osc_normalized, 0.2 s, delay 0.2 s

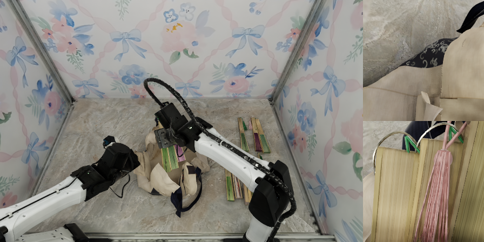R 346 -6 220, 57 27 -78, 40 -92 -3, 71. L 292 130 145, 73 -23 -64, 25 -79 56, 2. Camera -122 -52 876, 63 0 -77, 0 -100 0

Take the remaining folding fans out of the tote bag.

[0.101, -0.238, 0.105, 0.060, 0.206, -0.150, 0.31, 0.005, -0.014, 0.013, 0.036, 0.007, -0.003, 1.00]
